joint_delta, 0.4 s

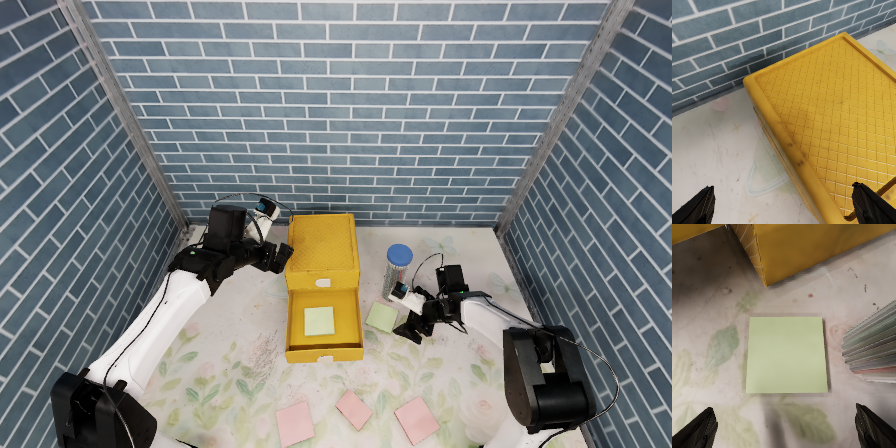R joints 6 102 58 -23 -34 -54, 366 -176 58, 26 59 -76, 92 -40 1, 93. L joints -15 90 86 -34 9 8, 435 162 279, 70 -36 -62, -46 -89 -1, 93. Camera -65 0 888, 68 1 -73, 2 -100 0

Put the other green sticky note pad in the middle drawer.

R511523491545506515501 L500500500500500500501
